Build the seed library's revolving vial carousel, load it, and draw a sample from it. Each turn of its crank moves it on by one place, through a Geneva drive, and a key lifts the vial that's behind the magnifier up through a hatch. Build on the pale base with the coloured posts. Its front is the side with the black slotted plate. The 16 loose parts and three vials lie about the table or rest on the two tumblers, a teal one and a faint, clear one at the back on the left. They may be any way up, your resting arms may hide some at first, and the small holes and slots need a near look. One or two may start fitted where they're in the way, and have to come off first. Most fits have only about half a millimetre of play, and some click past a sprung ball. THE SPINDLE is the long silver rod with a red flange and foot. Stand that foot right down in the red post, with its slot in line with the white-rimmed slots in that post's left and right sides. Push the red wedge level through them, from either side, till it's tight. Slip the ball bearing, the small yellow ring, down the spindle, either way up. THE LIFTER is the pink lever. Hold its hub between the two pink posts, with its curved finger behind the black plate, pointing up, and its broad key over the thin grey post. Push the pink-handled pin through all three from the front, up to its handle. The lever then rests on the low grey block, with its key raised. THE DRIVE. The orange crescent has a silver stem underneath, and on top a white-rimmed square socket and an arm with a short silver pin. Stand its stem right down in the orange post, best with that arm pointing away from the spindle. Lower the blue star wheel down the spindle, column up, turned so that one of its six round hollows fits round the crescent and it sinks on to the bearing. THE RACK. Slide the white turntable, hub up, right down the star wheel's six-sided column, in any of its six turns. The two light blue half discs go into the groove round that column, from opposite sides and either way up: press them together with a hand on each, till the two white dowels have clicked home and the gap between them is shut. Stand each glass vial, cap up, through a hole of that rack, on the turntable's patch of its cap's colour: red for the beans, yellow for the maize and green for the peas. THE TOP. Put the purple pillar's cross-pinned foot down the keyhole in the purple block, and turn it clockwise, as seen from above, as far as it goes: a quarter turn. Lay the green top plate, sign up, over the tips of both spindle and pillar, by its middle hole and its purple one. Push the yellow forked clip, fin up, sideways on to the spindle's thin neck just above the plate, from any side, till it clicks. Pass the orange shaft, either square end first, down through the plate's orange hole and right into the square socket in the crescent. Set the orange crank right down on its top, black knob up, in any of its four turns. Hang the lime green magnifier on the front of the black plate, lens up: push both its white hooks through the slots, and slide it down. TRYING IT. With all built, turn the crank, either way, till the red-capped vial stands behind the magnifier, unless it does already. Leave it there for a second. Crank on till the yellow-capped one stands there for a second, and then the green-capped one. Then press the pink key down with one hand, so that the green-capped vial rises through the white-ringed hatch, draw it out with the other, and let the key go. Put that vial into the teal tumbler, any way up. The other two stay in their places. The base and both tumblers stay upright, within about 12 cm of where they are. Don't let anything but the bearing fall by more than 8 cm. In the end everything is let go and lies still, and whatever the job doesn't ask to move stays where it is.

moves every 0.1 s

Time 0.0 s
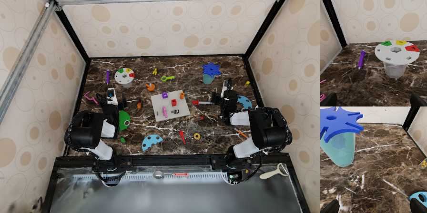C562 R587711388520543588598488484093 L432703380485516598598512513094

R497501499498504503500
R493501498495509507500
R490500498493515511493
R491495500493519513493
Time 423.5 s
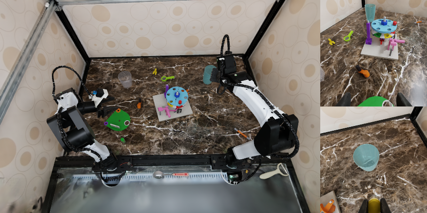C562 R570678393515569571597503477017 L439688355585538536539499408059

R475503477498502499490
R478502478498503498490
R478502478498503498490
R472502477498502498490
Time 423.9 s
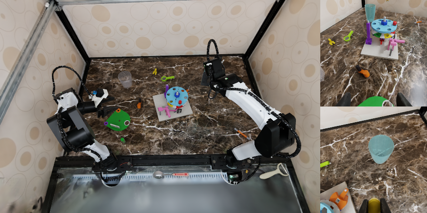C562 R559678388512570571598504479017 L439688355585538536539499408059

R477501481498502498490
R478500483498503498490
R476500485499503497490
R470500483499503497490
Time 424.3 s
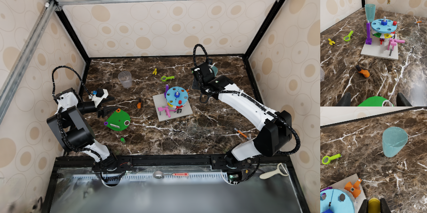C562 R547679384510570570598505481017 L439688355585538536539499408059

R477501485498502497490
R479500486498503497490
R478500485499503496490
R472500483499503496490
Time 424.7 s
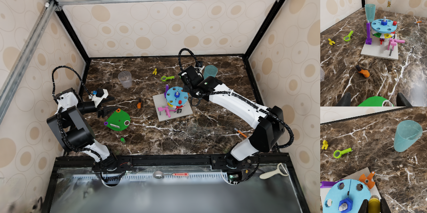C562 R535679380509571570598505482017 L439688355585538536539499408059

R478501484499502496490
R481501485499503495490
R480500485499503495490
R474499484499503495490
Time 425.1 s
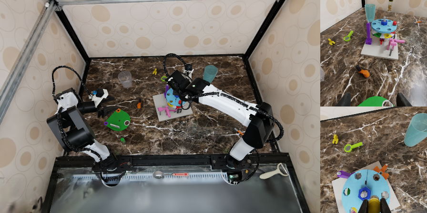C562 R525679377508571570598506483017 L439688355585538536539499408059

R480500485499502495490
R482500485499502494490
R485498486500502494490
R483497487500501494490
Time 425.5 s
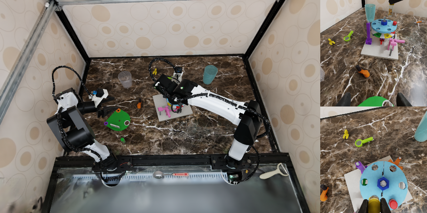C562 R512679372505571570599507485017 L439688355585538536539499408059

R491507488500501493490
R502514493500502493490
R510518496500502492490
R511519497500502493490
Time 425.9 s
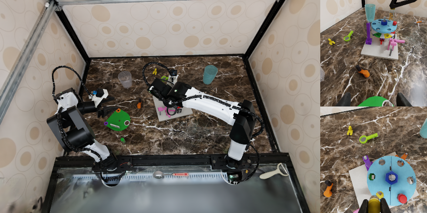C562 R508681370505572569599507485017 L439688355585538536539499408059

R510516497500502493490
R508513498500501494490
R508512498501501494490
R509515498500501493490
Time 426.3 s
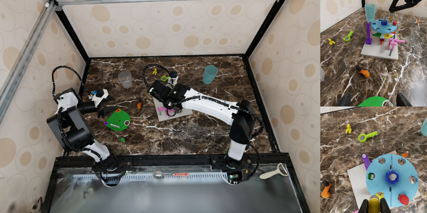C562 R508684370506572569599507485017 L439688355585538536539499408059

R509515498500501493490
R509515498500501493490
R509513497500501493490
R510511497500501493490
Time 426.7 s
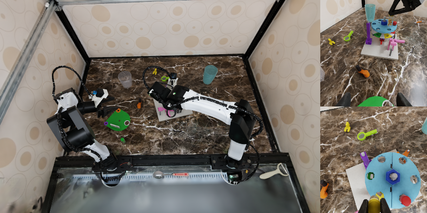C562 R508687370506572569599507485017 L439688355585538536539499408059

R510508498501501494490
R510507497501501494490
R510506497500501493490
R510504497500501493490
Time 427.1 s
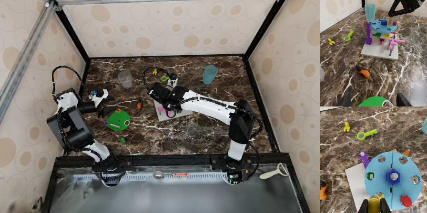C562 R508687370507571570599506484017 L439688355585538536539499408059

R509504497500501494490
R508504497500500495490
R506504497499500496490
R504502498
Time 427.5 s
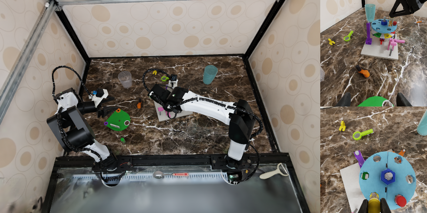C562 R510689370510571570599502484017 L439688355585538536539499408059

hold
hold
hold
R499499501
R499499501
hold
hold
R499499501
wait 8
R498502500501500501490
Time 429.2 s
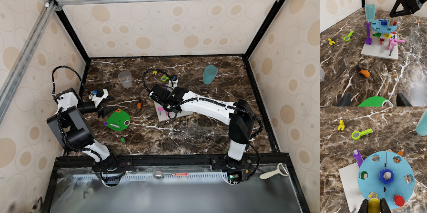C562 R511689370511571570599501484017 L439688355585538536539499408059

R498505500
R498508500502500502490
R500509499
R501507499
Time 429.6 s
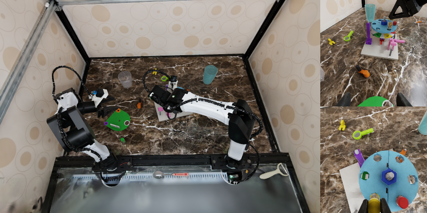C562 R510691370509571570599503484017 L439688355585538536539499408059

hold
hold
R502501498
R502501498
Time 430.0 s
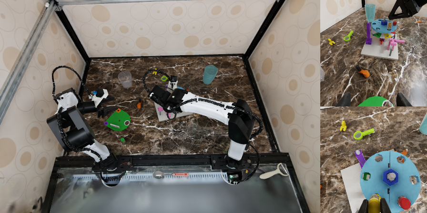C562 R510691370509570571599504484017 L439688355585538536539499408059

R502501498
R502499499
R501498499
R501497499
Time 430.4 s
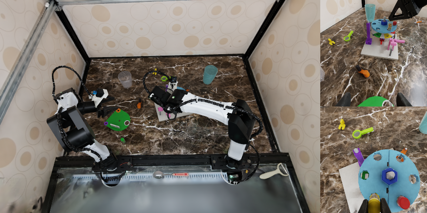C562 R510692370509570570599503484017 L439688355585538536539499408059

R501496500
R501497500
R501497500
R501497500
R501498500
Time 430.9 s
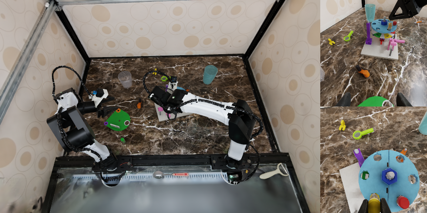C562 R510691370509570571599503484017 L439688355585538536539499408059

hold
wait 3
R500503500500501499490
R499505501499501498490
R499506501
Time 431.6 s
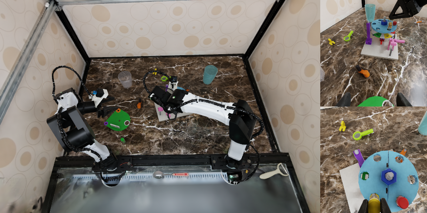C562 R510691370509570571599503484017 L439688355585538536539499408059

R498508500
R498508501
R498508501
R498508500
R498508500
R498508500
R498508500498500497490
R499506500
R499502501
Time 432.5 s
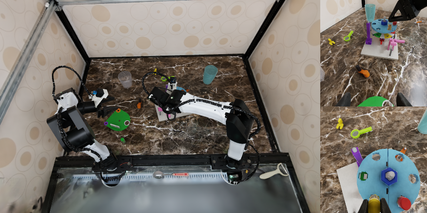C562 R510693370512570570599501483017 L439688355585538536539499408059

hold
R499498500
hold
hold
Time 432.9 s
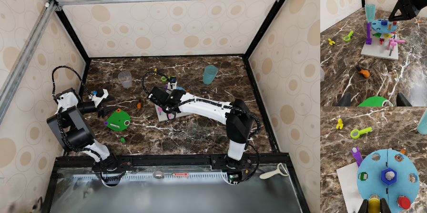C562 R510693370512570570599500483017 L439688355585538536539499408059

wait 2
R499503499
R498506499
R498509499
R498512499
R499512499
R499514499
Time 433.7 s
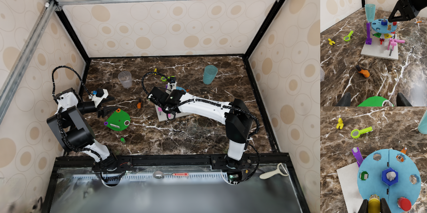C562 R510693370512570570599501483017 L439688355585538536539499408059

R500516498
R500515498
R500516498
R500516499
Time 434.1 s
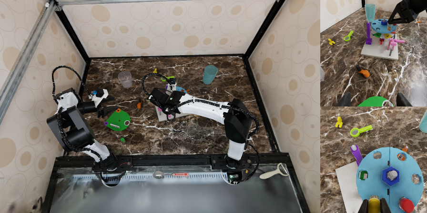C562 R510696370512570570599501483017 L439688355585538536539499408059

R500515499
R500516499
R500517499500500501490
R500516499
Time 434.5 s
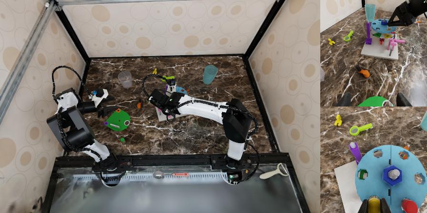C562 R510698370512570570599501483017 L439688355585538536539499408059

R500513499
R500509499
R501508499
R501508499
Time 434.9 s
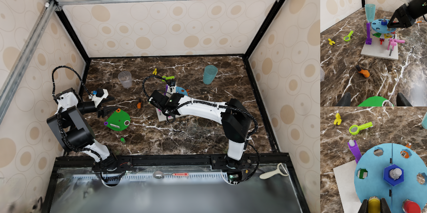C562 R510700370511570571599501483017 L439688355585538536539499408059

R501506499
R500503499
hold
hold
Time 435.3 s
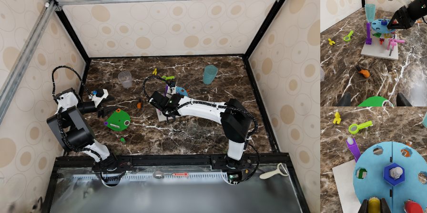C562 R510701370511570571599501483017 L439688355585538536539499408059

hold
R500501499499499500514
R500501499499499500513
R500500499499499500512
hold
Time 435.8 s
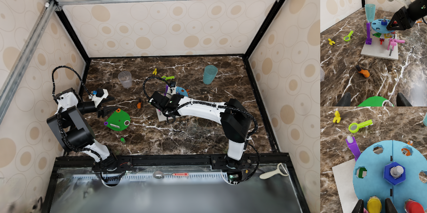C562 R510701370511570570599502483029 L439688355585538536539499408059

hold
hold
hold
hold
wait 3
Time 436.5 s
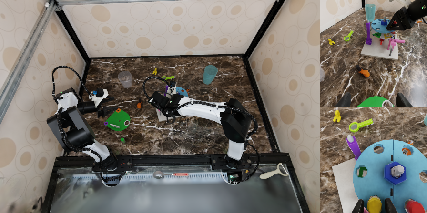C562 R510701370511571570599501484029 L439688355585538536539499408059

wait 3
R500491496502500502500 L501504491498500505500
R499484492503498504500 L502509482496500511500
R499474482501500502500 L502514471493500517500
R498466474500501500500 L501519467490500521500
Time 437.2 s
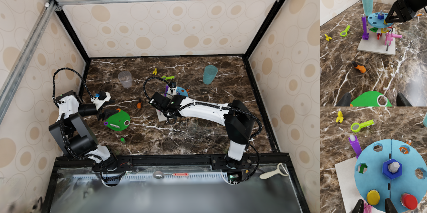C562 R509698366509571570599502486029 L440689349581547535539501408059

R510471478502495500500 L499523465488499523500
R525477486505489501500 L498526465487499524500
R541485493507483502506 L497527465486498525495
R539488502509479504506 L497527465486499525495
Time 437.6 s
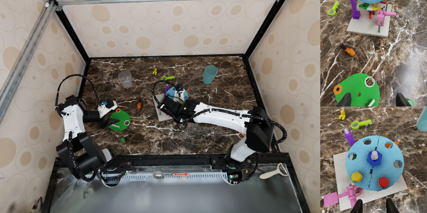C562 R520693359501569572600501497033 L441693338568567530539501408056

R530489506510475506506 L496527465486498525495
R523489507511472507500 L494527465486497525500
R520487507511470507505 L494526465486497525500
R518486507511469507500 L493525464486496526500
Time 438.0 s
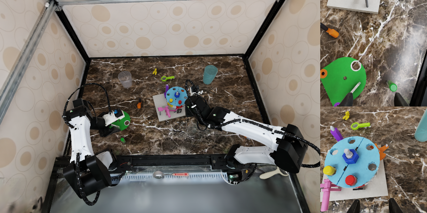C562 R536693359483565574598505518040 L442698327550583522537502407053

R517485505512468507505 L492524466486496524500
R517486503512466506500 L491522467486495523500
R517486500512465506505 L490519474488494519500
R516486499513464506500 L490516480490493517500
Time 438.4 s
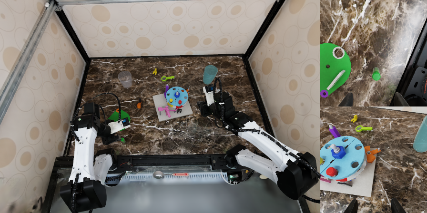C562 R550692361465559573592508538046 L443703317533593514536501407053

R515487496513462506505 L490511489493493512500
R514488494513460506500 L491508495496494508500
R514487492513459506505 L492506499497495505500
R514489489512458506500 L493505501498497504500
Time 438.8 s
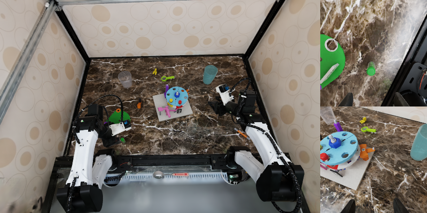C562 R562692362449553567582508556051 L442704315528595511539499408053

R513485488513459507505 L494504501499498504500
R511480489514462507500 L495504501499498503500
R505482488514467508500 L496504501499498503500
R502485486511472508500 L497503502
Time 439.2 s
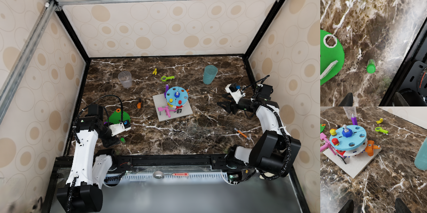C562 R573691362429548551560504580055 L441705314525596510541499409053

R501488486509477509500 L498501502
R502488487507482509500 L499500502
R501488489506486509500
R500488490504489509500
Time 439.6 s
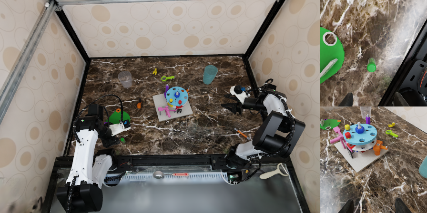C562 R577691360420545540545499589055 L441705314524597510542499409053

R497488493502492509500
R499488495501494509500
R500489496501495509500
R503490497500496509500
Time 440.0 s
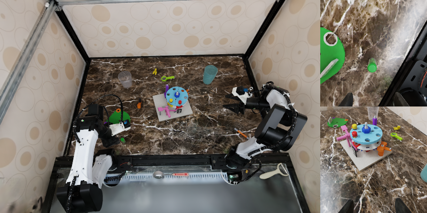C562 R578690359417543535538496593055 L440705314524597510542499409053

R503490497499496509500
R500490497499498509500
R498491497498499509500
R496491497497500508500
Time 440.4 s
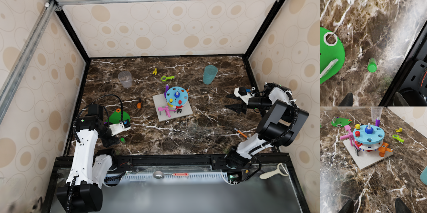C562 R579690358415542533534494594055 L440705314524597510542499409053

R496492499496501509500
R497492500496502508500
R497493501495502508500
R498493501496502507500
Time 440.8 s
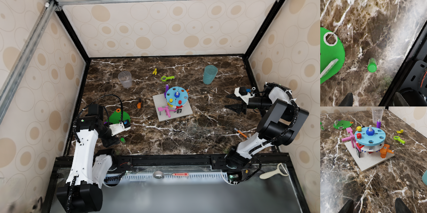C562 R579689358414540532533497594055 L440705314524597510542499409053

R498494501497502506500
R499496500498502504500
R499498500
hold
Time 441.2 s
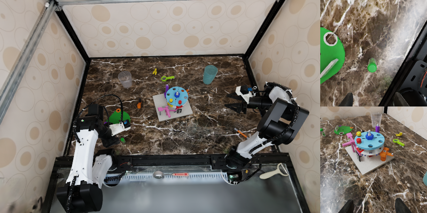C562 R579687358413537533535499594055 L440705314524597510542499409053

hold
hold
hold
L503510503501501499500
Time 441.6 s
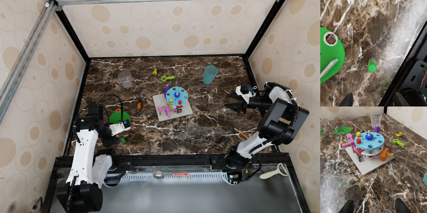C562 R579687358413537533535500594055 L441705315524597510542499409053

L503510503
L503510501
L502505500
L501504500
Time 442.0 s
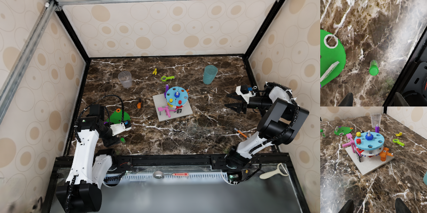C562 R579687358413537533536501593055 L441706315524597511541500409053

L501504499
L501504498
L501503498
L501502499
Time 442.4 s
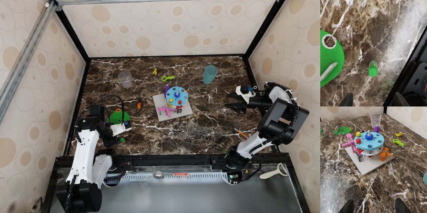C562 R579687358413537533536500593055 L441707315524596510540500409053

hold
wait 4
L501502501500506500500
L501505501500512500500
L501509502501520499500
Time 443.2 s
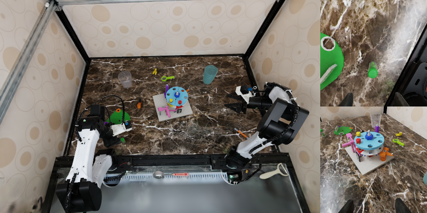C562 R579688358413537533536500593055 L441708315525596509536499407053

L501511503501525499500
L502512504502528499500
L503511505503529499500
L504513503503521499500
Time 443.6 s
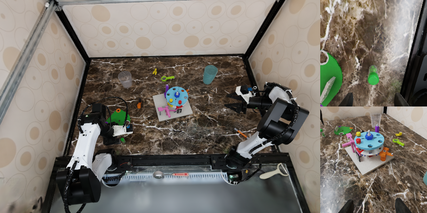C562 R579688358413537533536500593055 L441712317528596502514498401053

L504513503503514500500
L504512502503508500500
L504510502502505500500
L503508502502503500500
